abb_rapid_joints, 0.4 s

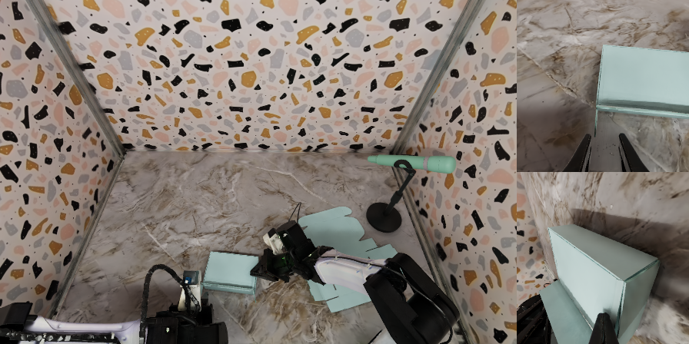R joints 37 95 41 0 -38 53, 224 -7 53, 1 77 -64, -4 -64 -77, 0. L joints -82 67 32 -44 -47 -78, 143 136 81, 75 -4 -67, -1 -100 5, 24. Camera -74 -29 859, 65 2 -76, 2 -100 -1
T_ROB_R: MoveAbsJ [37.5,95.2,41.5,0.3,-37.8,52.9], vmax, fine, tool0;
T_ROB_R: g_MoveTo 0.0;
T_ROB_L: MoveAbsJ [-82.2,66.6,31.6,-43.5,-46.7,-78.2], vmax, fine, tool0;
T_ROB_L: g_MoveTo 23.7;

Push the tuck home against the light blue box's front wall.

T_ROB_R: MoveAbsJ [37.5,95.8,41.4,-1.6,-37.2,52.5], vmax, fine, tool0;
T_ROB_L: MoveAbsJ [-77.6,69.9,29.1,-34.5,-45.3,-74.6], vmax, fine, tool0;
T_ROB_L: g_MoveTo 24.0;
